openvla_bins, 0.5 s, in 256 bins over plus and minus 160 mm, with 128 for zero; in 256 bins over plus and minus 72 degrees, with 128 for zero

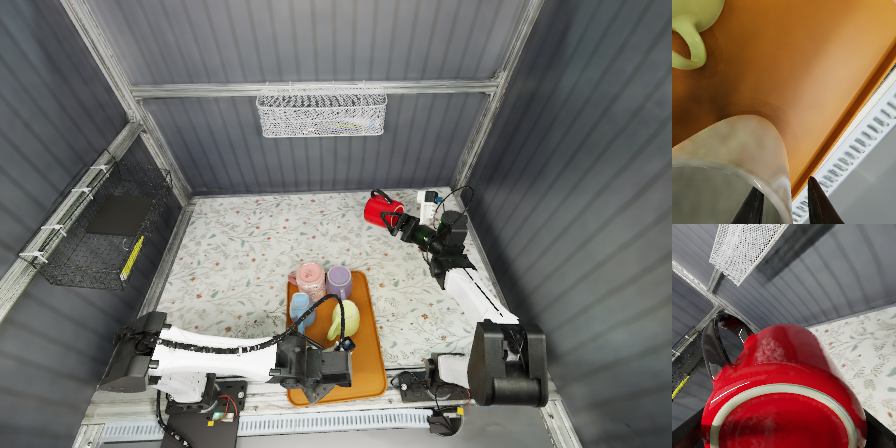R 159 -18 808, -67 -47 57, 60 11 79, 84. L -43 382 706, 15 54 83, 59 63 -51, 27. Camera 874, -1 -64 -77

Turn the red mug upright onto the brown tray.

128 128 128 128 128 128 123 130 83 90 126 139 121 108
